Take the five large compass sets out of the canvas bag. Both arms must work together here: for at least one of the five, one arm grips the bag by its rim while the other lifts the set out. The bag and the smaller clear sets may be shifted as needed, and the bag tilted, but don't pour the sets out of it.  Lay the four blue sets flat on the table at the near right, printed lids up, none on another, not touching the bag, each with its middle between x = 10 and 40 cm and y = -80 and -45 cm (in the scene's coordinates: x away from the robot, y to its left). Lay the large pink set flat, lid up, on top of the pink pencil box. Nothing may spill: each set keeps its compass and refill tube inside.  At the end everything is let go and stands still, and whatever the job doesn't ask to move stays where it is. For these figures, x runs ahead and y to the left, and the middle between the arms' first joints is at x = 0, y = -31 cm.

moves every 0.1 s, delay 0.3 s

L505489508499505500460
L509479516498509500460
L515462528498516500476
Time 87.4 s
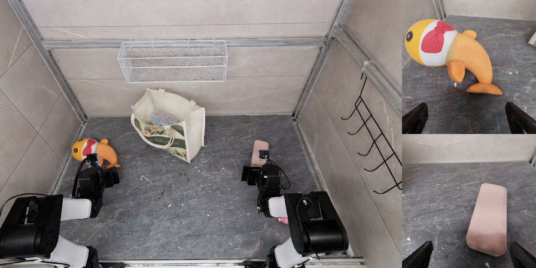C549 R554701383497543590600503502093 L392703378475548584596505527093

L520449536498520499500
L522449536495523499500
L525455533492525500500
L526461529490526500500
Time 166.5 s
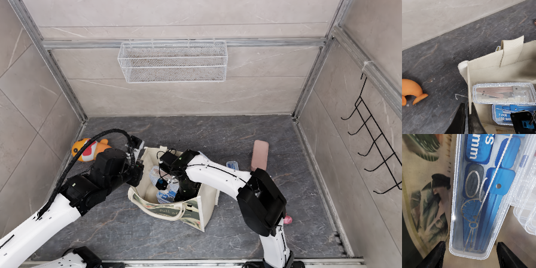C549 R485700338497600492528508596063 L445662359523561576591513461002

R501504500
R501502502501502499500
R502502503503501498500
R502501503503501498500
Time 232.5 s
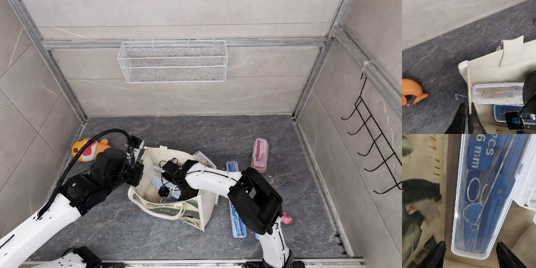C549 R485712337497600492529509595062 L445662360523561576591513462002

R500507501
R499506501
R499505501
R500504501
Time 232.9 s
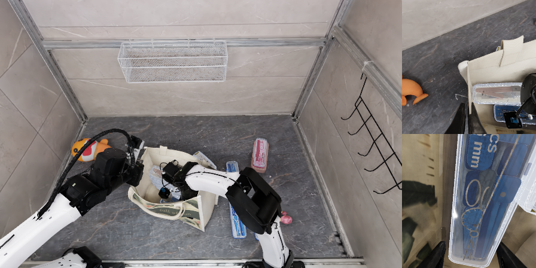C549 R485715337497600492529509595062 L445662360523561576591513462002

R500502500
hold
hold
R500501501504500497494
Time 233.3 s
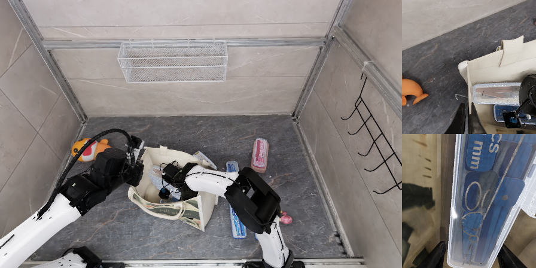C549 R485716337497600492528508595062 L445662360523561576591513462002

R500502501508500495494
R501501502507500496487
R502501502505501497487
R502500501503501498487
R502500501502501499494
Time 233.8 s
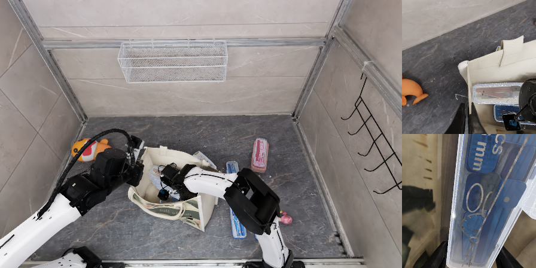C549 R484716337499600495528505596056 L445662359523561576591513462002

R502500501502501499494
R502500501502501499494
R502500501502501499504
R502500500
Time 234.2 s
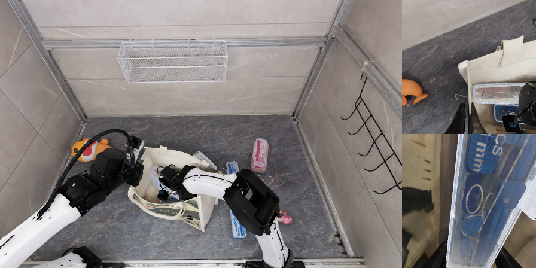C549 R484716337500600497527503596055 L445662359523561576591513462002

R502500500
R502500500
R501497496495497502500
R500494491489493505500
R499494493490493505500
R499493493491495505500
R498483492491495505500
R498472491490495506500
R498462492490491507500
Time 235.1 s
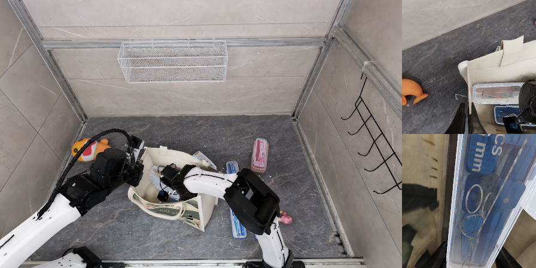C549 R484716336499600494524507597055 L445662359523561576591513462002

R497454493491489508500
R498446495494487509500
R499439497497486510500
R499430497499488511500
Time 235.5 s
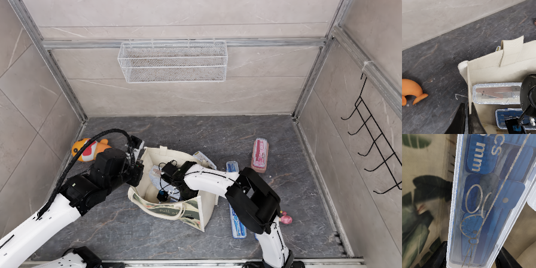C549 R484712334497599486520515597055 L445662359523561576591513461002

R498422496500491512500
R498419495499494513500
R500420493499496512500
R505428497502503510500
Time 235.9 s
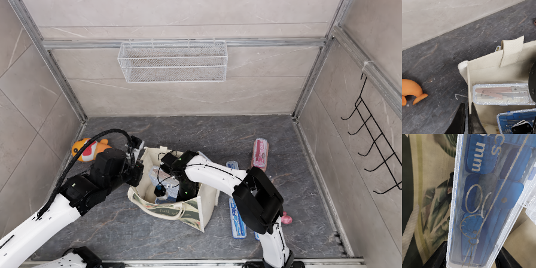C549 R483700336494598483510517598055 L445662359523561576591513461002

R509436502506509508500
R512442507509516507500
R513443512512520507500
R513442514514523508500
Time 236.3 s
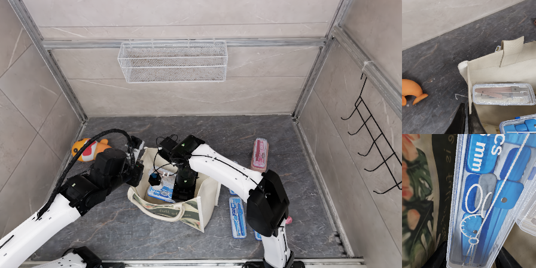C549 R481681336485598485507516598055 L445662359523561576591513461003

R514441513515524509500
R514439511515525512500
R514437509515525514500
R515437509514525515500
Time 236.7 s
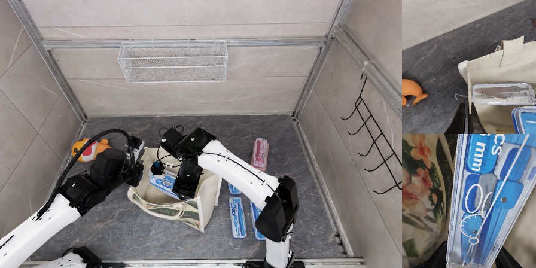C549 R483669337480598496523509597055 L445662359523561576591513461003

R516437509513524516500
R527448512512525514500
R538458513511525512500
R535469513509520509500
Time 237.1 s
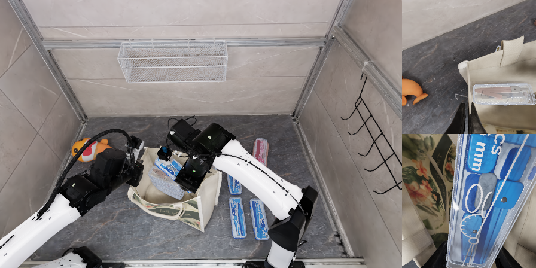C549 R487655339473595512544501590055 L445662359523561576591513461003

R538478515508519507500
R538485517507518505500
R542490518506518504500
R545487519508519504500
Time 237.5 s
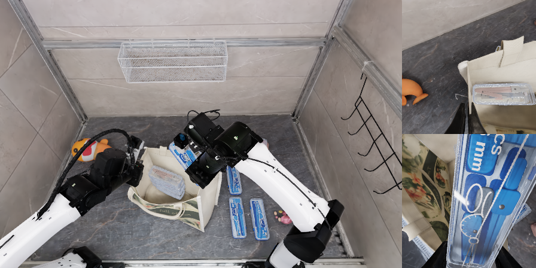C549 R496647340469592524561500579055 L445662359523561576591513461002

R545485518509518504500
R544484517509518504500
R544485518509517504500
R545488517509517503500
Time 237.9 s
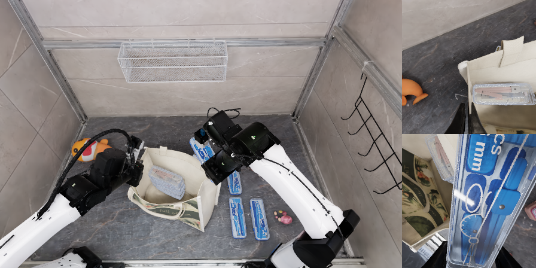C549 R509648344475593527575500566055 L445662359523561576591513461002

R545489517509517502500
R544492516508515502500
R544495517508514501500
R544498516507513501500
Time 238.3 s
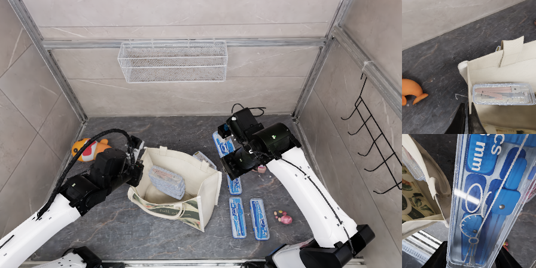C549 R523649347481593532586500551055 L445662359523561576591513462002

R531495513508508501500
R528498512507505501500
R528503512506503500500
R533509512504504500500
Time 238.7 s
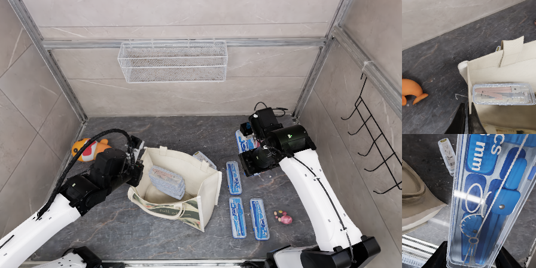C549 R538653351489594533594499534055 L445662359523561576591513462002

R526504511505502500500
R522506511504500500500
R522511511503498499500
R526520511501499499500
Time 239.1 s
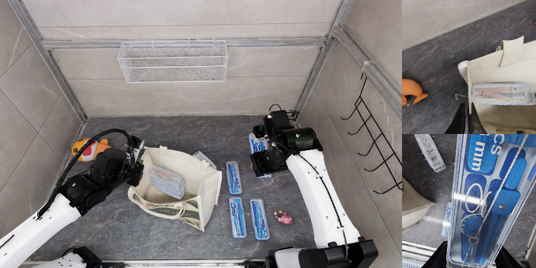C549 R548659352493595529597499526055 L445662359523561576591513462002

R522515511
R521516512501498499500
R522518514501497499500
R527524513499498499500
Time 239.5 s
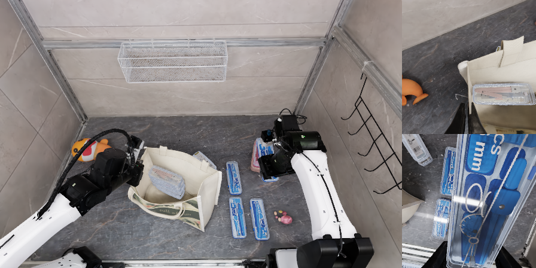C549 R555666352495597524597500523055 L445662359523561576591513462002

R521519512
R521518512500498498500
R523519512500498498500
R529526512498499498500
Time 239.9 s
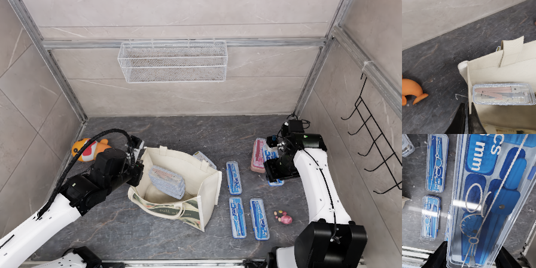C549 R562675353496599516598501521055 L445662359523561576591513462002

R524520510
R524520510499498497500
R526520510499498496500
R532527510497499496500
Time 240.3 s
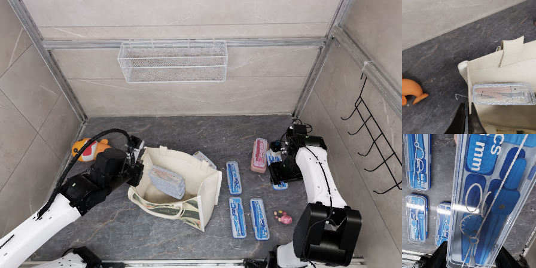C549 R568685354496600509598502520055 L445662359523561576591513462002

R528522507498499496500
R525523507498498497500
R523525508499498496500
R525530508498499497500
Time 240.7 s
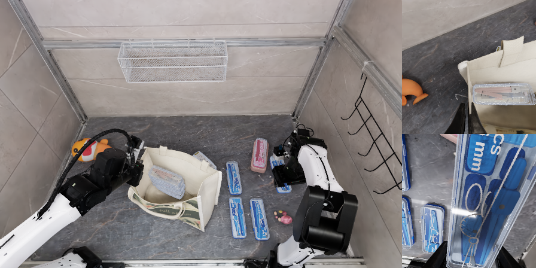C549 R575694355497600502598503519055 L445662359523561576591513462002

R520523506499499497500
R516519506502498497500
R511516507504498497500
R510517506504498498500
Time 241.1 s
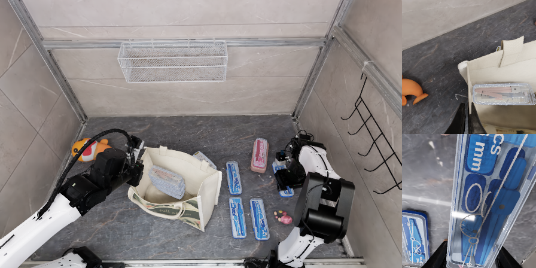C549 R580704356498600496598503519055 L445662359523561576591513462002

R510517506503499498500
R510513507503499498500
R509508507504499498500
R509505506504499498500
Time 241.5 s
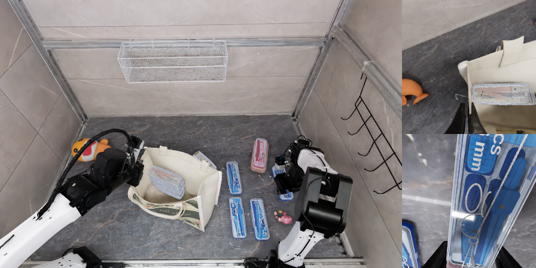C549 R581711355498600495598502520055 L445662359523561576591513462002

R509505505503499498500
R508505505503499498500
R508506504
R508507503
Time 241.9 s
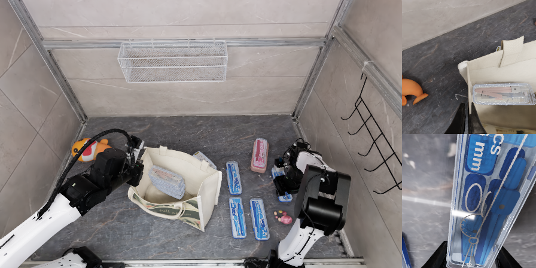C549 R581715356499600496598502520055 L445662359523561576591513462002

R508504504
R508502503
R507501502
R507502501
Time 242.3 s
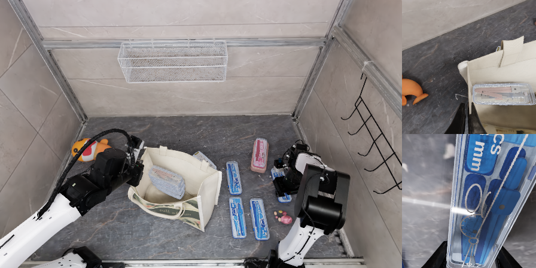C549 R581717356499600497598501520055 L445662359523561576591513462002

R507501501
R507501501
R507501501
R506501502
R505501502
R505501502
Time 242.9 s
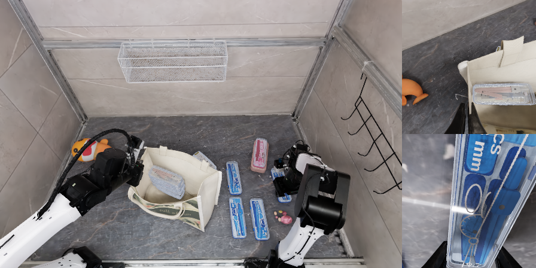C549 R581717356498600498598502520055 L445662359523561576591513462002

R505501502
R505501502500500498514 L500500500500500500540
R505501502500500498508 L500500500500500500540
R504500501 L501501500500501500530
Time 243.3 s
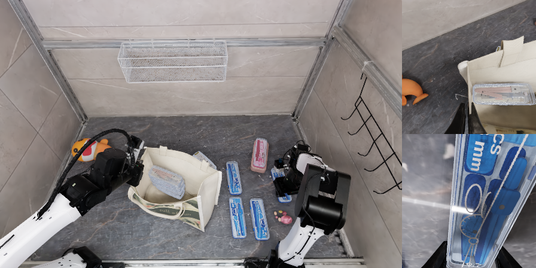C549 R582717356498600498598502521055 L445662359523561576591513462002

R500497500 L502502498499502500505
R498496500 L502502498
R498496501 L502502498
R498496501 L502502498
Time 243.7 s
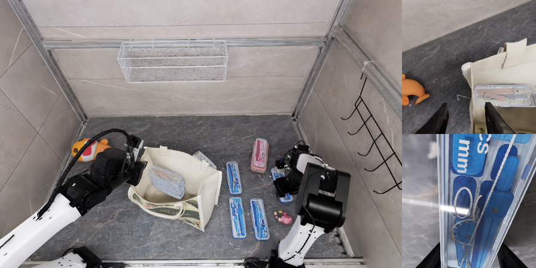C549 R584719357501600498598500521063 L445661360522560577592514463043

R498496501 L501502498
R498485501 L501490495
R499474501 L500478492
R499461502 L498463489
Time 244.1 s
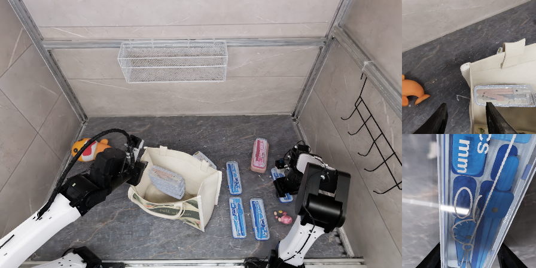C549 R584719357501600498598500521063 L445661360522560577592514462045

R500454502 L497454487
R500449502 L487455482
R500448502 L478460478
R499454502497500501500 L476473480497499502500
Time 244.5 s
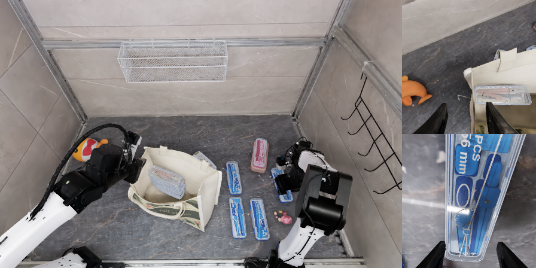C549 R584712358501600499598499521063 L445654359523559577591514462045

R498463499496500502500 L481485484496499502500
R497474495495500502500 L488496488496501502500
R497482495495500502500 L492499491496501502500
R497487496495500502500 L494497493497501501500
